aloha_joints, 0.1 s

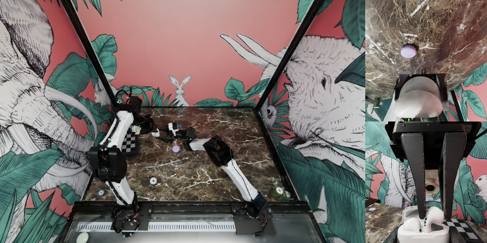R joints 40 153 103 82 -56 19, 371 191 168, -16 94 29, 98 12 14, 49. L joints -2 102 97 -71 29 -100, 375 203 204, 19 -51 -84, 98 10 16, 16. Camera -126 53 887, 63 -1 -77, 0 -100 0
[-0.033, 1.779, 1.699, -1.233, 0.515, -1.754, 0.17, 0.692, 2.678, 1.791, 1.435, -0.976, 0.323, 0.53]

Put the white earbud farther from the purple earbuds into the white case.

[-0.031, 1.781, 1.707, -1.241, 0.502, -1.755, 0.14, 0.693, 2.678, 1.800, 1.434, -0.975, 0.325, 0.41]
